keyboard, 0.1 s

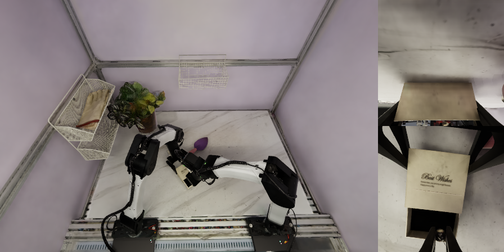R 20 827 337, -23 94 24, 74 1 68, 12. L -41 858 401, 30 86 -42, 81 1 59, 78. Camera 888, 0 77 63, 100 0 0

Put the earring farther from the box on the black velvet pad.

R> f3 x6 L> x5
